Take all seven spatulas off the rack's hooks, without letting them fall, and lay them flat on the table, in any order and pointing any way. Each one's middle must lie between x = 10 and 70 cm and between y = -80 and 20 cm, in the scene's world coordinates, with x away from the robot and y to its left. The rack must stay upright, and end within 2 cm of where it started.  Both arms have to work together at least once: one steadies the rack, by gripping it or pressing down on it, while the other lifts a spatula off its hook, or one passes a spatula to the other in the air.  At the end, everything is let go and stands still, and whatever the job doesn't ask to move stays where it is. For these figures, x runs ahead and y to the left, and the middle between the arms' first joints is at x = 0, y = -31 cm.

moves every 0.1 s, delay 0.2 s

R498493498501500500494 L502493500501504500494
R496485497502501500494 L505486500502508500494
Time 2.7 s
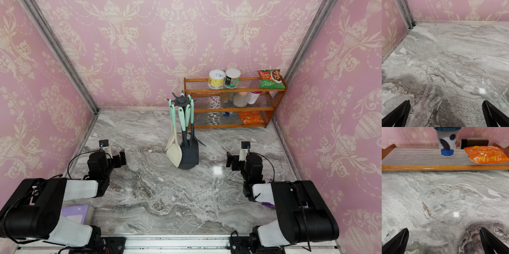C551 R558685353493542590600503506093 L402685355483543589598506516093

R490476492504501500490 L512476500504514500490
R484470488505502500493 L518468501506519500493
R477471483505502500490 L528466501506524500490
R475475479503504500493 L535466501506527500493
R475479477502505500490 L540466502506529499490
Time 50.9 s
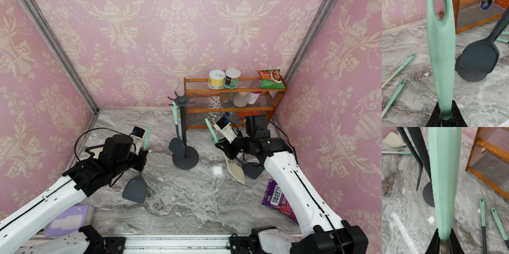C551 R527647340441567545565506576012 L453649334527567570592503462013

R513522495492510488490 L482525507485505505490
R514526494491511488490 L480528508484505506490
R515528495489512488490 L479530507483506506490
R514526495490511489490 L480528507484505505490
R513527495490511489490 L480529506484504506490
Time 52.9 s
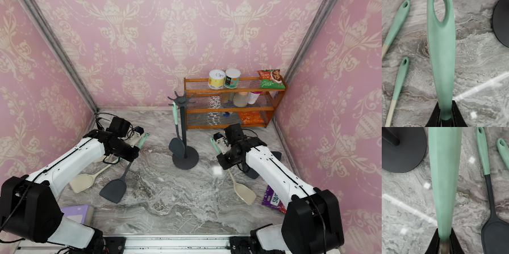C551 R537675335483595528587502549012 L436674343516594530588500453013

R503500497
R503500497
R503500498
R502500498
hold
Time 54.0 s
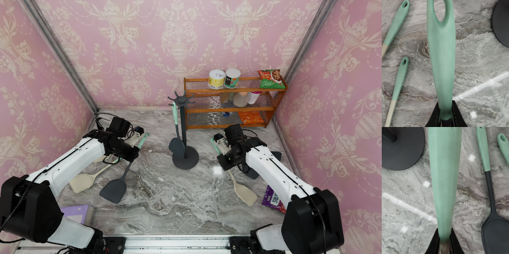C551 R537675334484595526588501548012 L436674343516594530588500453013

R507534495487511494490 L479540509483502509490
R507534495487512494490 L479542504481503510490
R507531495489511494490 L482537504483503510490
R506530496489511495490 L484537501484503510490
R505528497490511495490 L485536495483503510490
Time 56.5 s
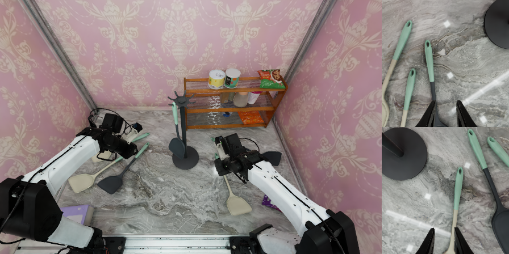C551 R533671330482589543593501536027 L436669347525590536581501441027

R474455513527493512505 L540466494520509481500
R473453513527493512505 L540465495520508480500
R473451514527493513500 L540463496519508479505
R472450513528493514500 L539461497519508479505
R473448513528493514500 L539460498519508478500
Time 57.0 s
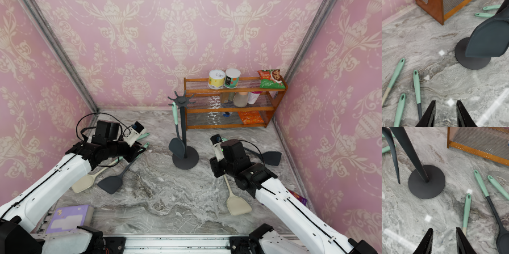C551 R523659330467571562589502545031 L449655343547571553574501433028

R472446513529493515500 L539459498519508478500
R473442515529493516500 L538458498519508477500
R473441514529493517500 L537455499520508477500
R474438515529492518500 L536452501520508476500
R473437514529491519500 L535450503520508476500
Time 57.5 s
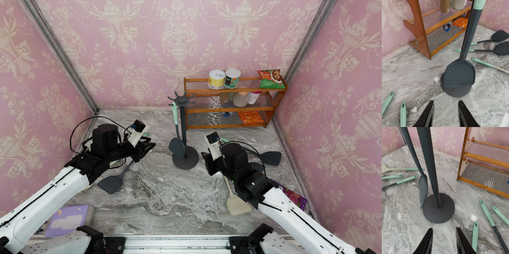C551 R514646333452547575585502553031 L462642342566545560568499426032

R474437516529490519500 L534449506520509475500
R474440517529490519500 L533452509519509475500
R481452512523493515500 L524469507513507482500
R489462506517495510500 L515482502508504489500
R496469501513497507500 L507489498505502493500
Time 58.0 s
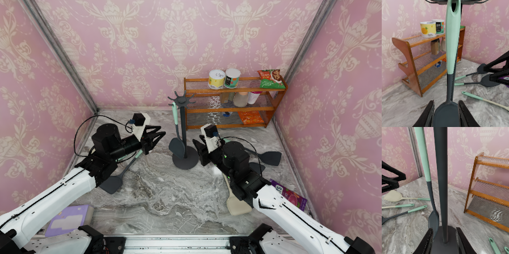C551 R505632339440517578579503561031 L474626345579512560561499420032

R499476501510498505500 L505495498503502496500
R499481500508499504500 L504500498501502497500
R500485501507499503500 L504503498
R500488501505499502500 L504505499
R501493501503500501500 L503506500
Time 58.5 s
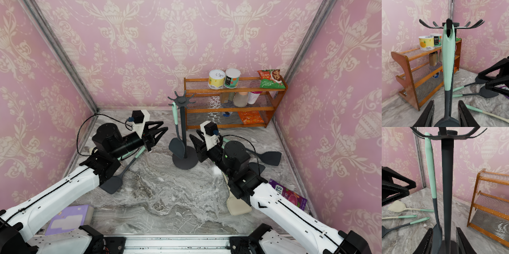C551 R503626339437506577577502563031 L476621345581502559559500419032

R501497501 L502505500
L500502500
hold
hold
hold
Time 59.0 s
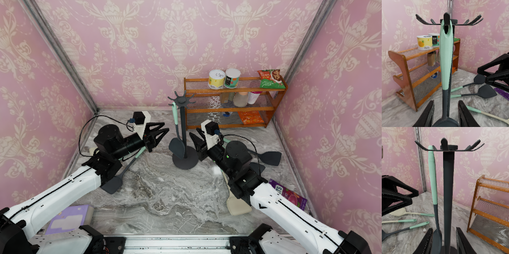C551 R503623339436502577577501564031 L477622345582502558558499418032

R497509507500500500507 L504502504501501501500
R494517513500500500507 L508504507501503501500
R491525518 L511505510502505502500
R490526518 L513500511504506501500
R486517519 L514491511507507500500
R482508522503499502500 L513486510508507500500
R480500522503499502500 L514484509508505500500
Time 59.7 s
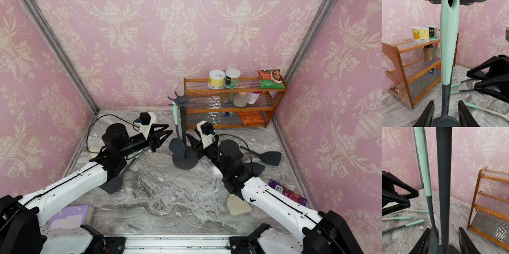C551 R500633345437505577577501563037 L480628348584506554554497416032

R479489522504499503500 L514485509507503500500
R482481519505500504495 L514486508506502500500
R485481516505500504495 L515488508505501500500
R489487509503500502477 L512489508505500500500
R492491504502500502480 L509489508505499500500
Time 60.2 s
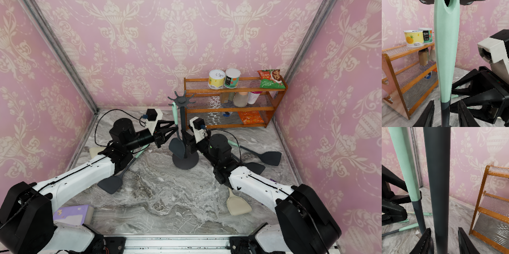C551 R494637354437505577577501563035 L486627351587504549549499413032

R496492500501500501475 L504489507504498500481
R499492500501501502481 L501488506504498500481
R499492500501501502482 L498488504504498500476
R499492500501501502482 L497490503504498500486
R499493500 L494488502504498500488
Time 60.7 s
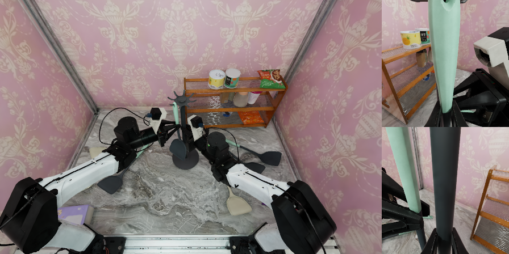C551 R493636355436504577577500564018 L489627352588504548548500412013

R499493500 L492487500504498500488
R499493500 L488485498504498500488
R499493500 L485484495504499500490
R499493500 L483481492504499500490
R499493501 L482479493504499500490
R499493501 L484478493504499500490
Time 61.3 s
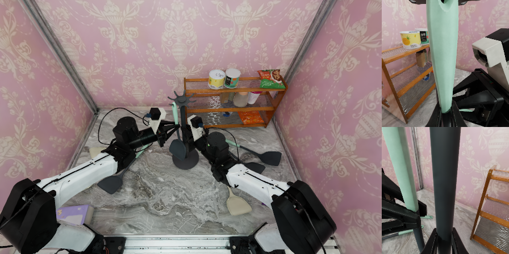C551 R493636355436504577577500564018 L488627351588504548548499412012

R500493501 L486478494504499500490
R500493501 L484477493504499500490
R500493501 L480473491505499500490
R500493500 L478475490504497502490
R500493500 L478479489502495505490
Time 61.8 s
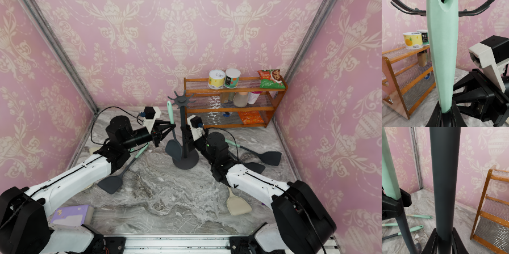C551 R492636355437504577577500564018 L484624349588505548548499412012

R500494500 L478488488499493509490
R499494500 L475496490495490513490
R499494500 L470502492493487516490
R499494500 L466505493491485518490
R499494500502499501519 L465512493490484520490
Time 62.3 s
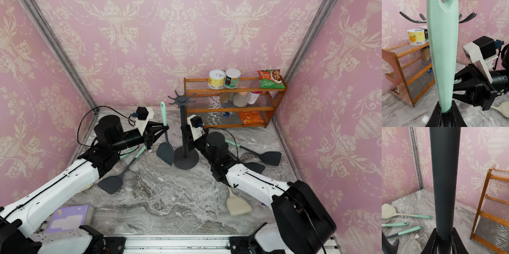C551 R493636356437504577577501563018 L477622344585514551552499415012

R499494499502499501519 L465519494488484521490
R503495495502499501517 L466525494487484521490
R508510489498499498500 L468528494486484520490
R517521478495499495500 L470527493486485519490
R525527469493500494500 L471524494487485518490
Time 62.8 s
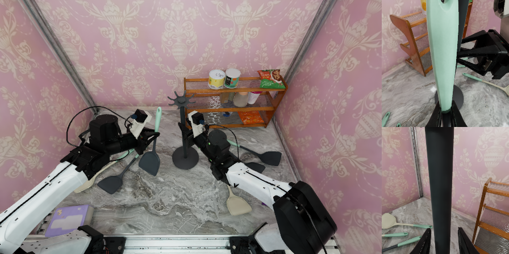C551 R492628356437495577577501563036 L468630342569541559565499424012

R522531473492499493500 L478513495491489514490
R522530473491499493500 L480515496490490513490
R523534473489499491500 L481520498489490513490
R522541476488499490500 L483518498490490511490
R522534475488499490500 L482521497488490511490
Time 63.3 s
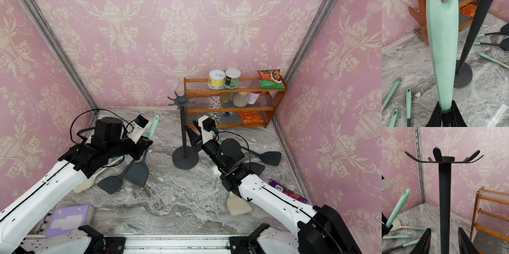C551 R501621344437489577577500563036 L459641339550564559576500435012

R522533475487499490500 L481522497487489512490
R516538480486499489500 L484516498489490510490
R509544489486499489500 L483521497487489510490
R501554500484499488500 L480525496485488511490
R498559505484499488500 L479529496483488512490
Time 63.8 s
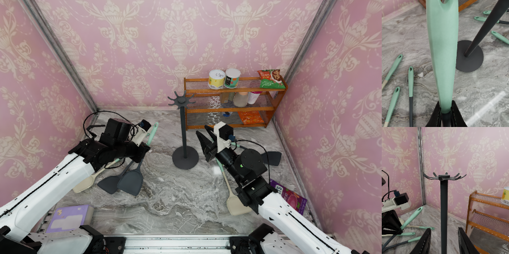C551 R510613334437484576577500563036 L455651339536578552582500443012

R498555505485500489500 L479529496484489511490
R498551504487500490500 L480524495486490510490
R498550504487500490500 L482517496489491508490
R498544504488500491500 L484512497491492507490
R499529502492500493500 L485508498492493506490
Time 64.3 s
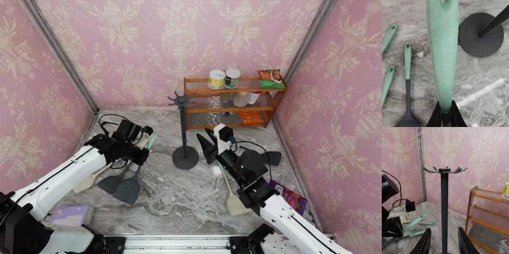C551 R510620334437493577577501564036 L450665337520591537588500452012

R500514500496500496500 L486505499494494505490
R500505500 L487504499494495504490
R500501500 L487503499495495504490
L487503499495495504490
R500498500 L487504499495495505490
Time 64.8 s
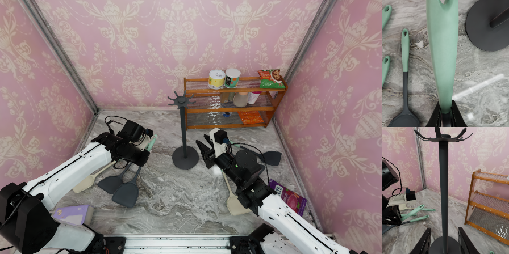C551 R509628334436503577577501564036 L449670336516594530590499456012

R500498500 L488502499495496504490
R500498500 L489499499497496504490
R500498500 L490496499498497503490
R500498500 L491495499498497503490
R500498500 L491495499498498503490
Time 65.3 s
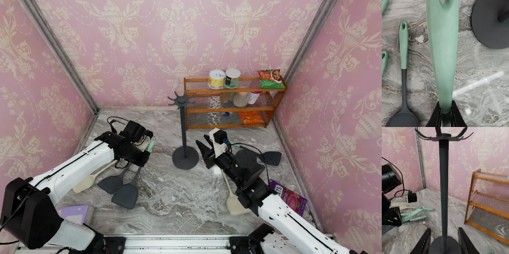C551 R509628334436503577577501564036 L448672336514595527590499457012

R500498500 L491494499499498503490
R500498500 L492496499499498502490
R500498500 L494499498
L497499499
hold
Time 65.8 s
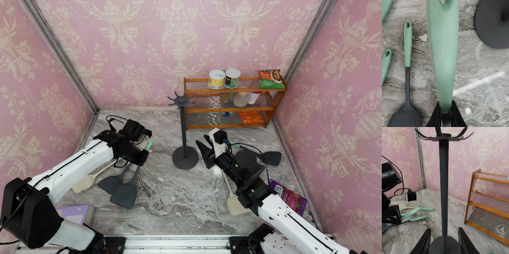C551 R509628334436503577577501564036 L446671336511596526591500459012

hold
hold
hold
hold
hold
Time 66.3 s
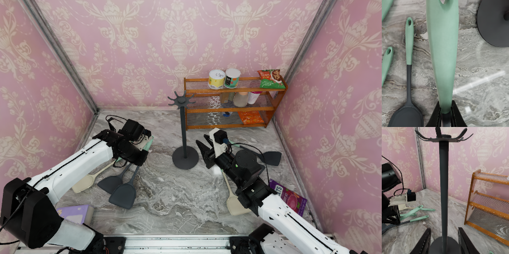C551 R509627334436502577577501564036 L445671336511596526591501459012

hold
L495514499494497502490
L490529499488495505490
L490531498487494505490
L489538495484494506490
L489537493484494505490
L490534494485494505490
L491535494485494505490
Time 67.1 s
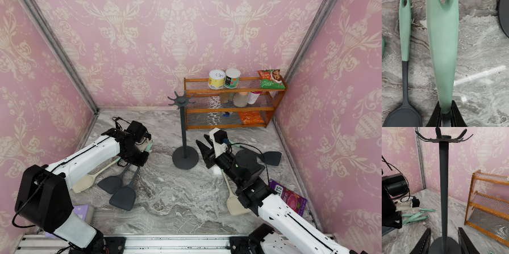C551 R509627334436502577577501564036 L442681336505599514594501465012

L493534492485495504490
L495530493487496504490
L495526491488497503490
L497517491490498502490
L498511491492498501490
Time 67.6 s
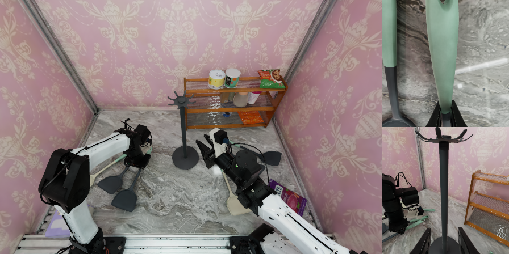C551 R509627334436502577577501564036 L439694337498600498596501471012

L499506491494499501516
L499504490494499500517
L499500490496499500514
L499496490498499500500
L499483491503500498500
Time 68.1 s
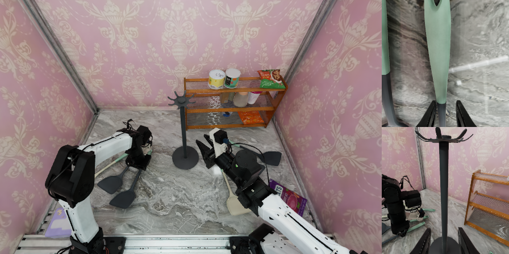C551 R509627334436502577577501564036 L439697337497600495596501473027

L499470491508500497500
L499454492514500495506
L500447493517500495506
L500455494517500495500
L500467493517500495500
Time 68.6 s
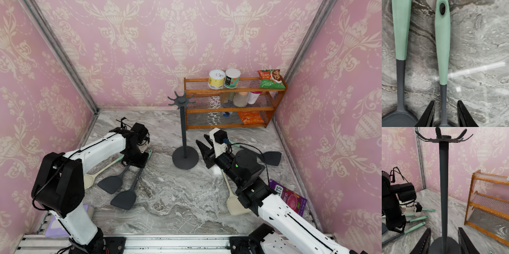C551 R509627334436502577577501564036 L439684337502600509596500474032

L499486492510500498500
L499497494505501499500
L501503498
L501506497
L501505496
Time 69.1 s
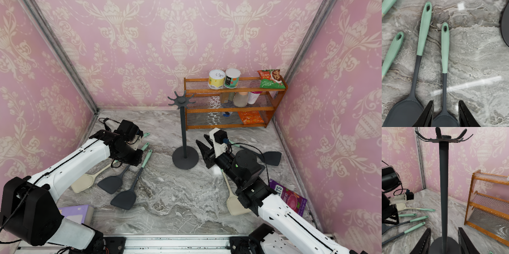C551 R509627334436502577577501564036 L438674336507597523597500475032

L501505495
L501504496
L501501498
L502499499
L501498499
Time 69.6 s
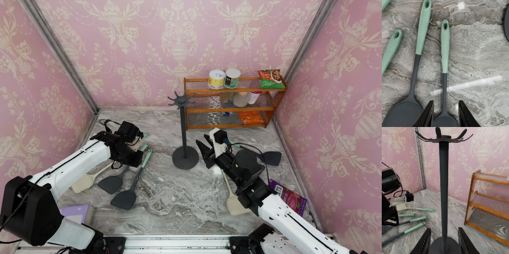C551 R509627334436502577577501564036 L438676336506597523597500475032

hold
hold
hold
hold
hold
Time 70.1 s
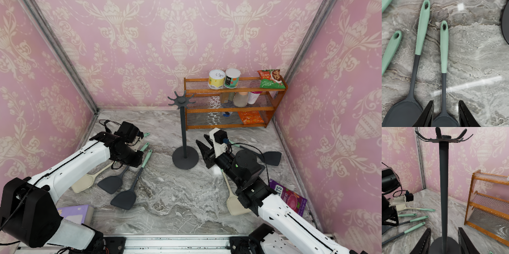C551 R509627334436502577577501564036 L439675335507597524597500474032

hold
hold
hold
hold
hold
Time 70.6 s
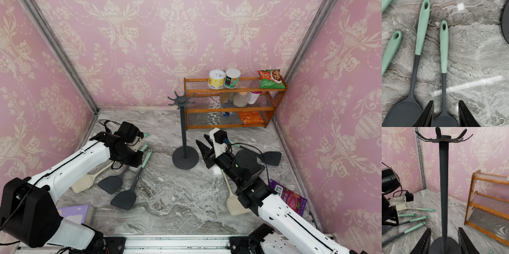C551 R509627334436502577577501564036 L439675335507597524596500474032

hold
hold
hold
hold
hold
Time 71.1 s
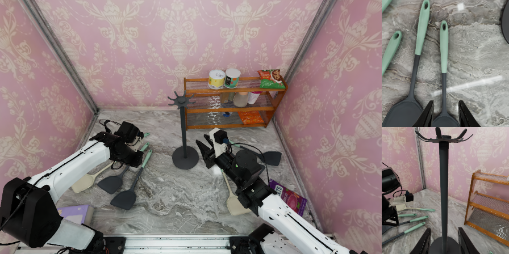C551 R509627334436502577577501564036 L439675335507597524596500474032

done
